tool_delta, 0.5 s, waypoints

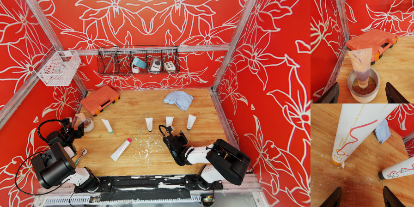R 119 825 419, 11 48 87, 85 -50 16, 65. L -525 752 459, -8 26 96, 100 5 7, 70. Camera 888, -2 77 64, 100 3 0

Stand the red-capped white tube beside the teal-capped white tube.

R552410458534498436501 L500500500500500500501
